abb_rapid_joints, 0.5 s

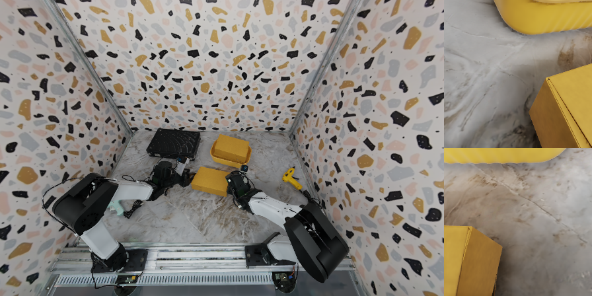R joints 31 78 30 -5 21 41, 302 -191 61, 67 0 -74, -20 -96 -18, 52. L joints -28 105 41 32 16 -4, 373 49 63, 60 -63 -50, -62 -76 21, 52. Camera -62 -91 791, 64 -3 -77, -3 -100 2
T_ROB_R: MoveAbsJ [31.3,78.3,30.4,-4.6,20.5,40.8], vmax, fine, tool0;
T_ROB_R: g_MoveTo 51.6;
T_ROB_L: MoveAbsJ [-28.5,105.1,40.7,32.0,16.0,-4.2], vmax, fine, tool0;
T_ROB_L: g_MoveTo 51.7;

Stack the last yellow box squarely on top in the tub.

T_ROB_R: MoveAbsJ [17.2,80.1,30.8,3.2,6.2,26.9], vmax, fine, tool0;
T_ROB_R: g_MoveTo 52.1;
T_ROB_L: MoveAbsJ [-32.6,114.2,55.2,27.1,13.5,-6.2], vmax, fine, tool0;
T_ROB_L: g_MoveTo 52.1;
